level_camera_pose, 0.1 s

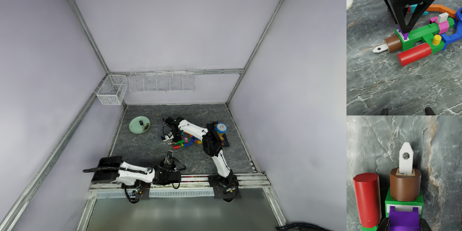R 8 826 396, -7 100 -4, -21 2 98, 27. L -28 801 243, 22 52 82, 97 0 -26, 31. Camera 889, -1 78 62, 100 1 0
R502706349493600496479502598027 L493700311522552582597500474031

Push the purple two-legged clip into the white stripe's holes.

R503702350483598497479499598000 L493700311521552582597500475030
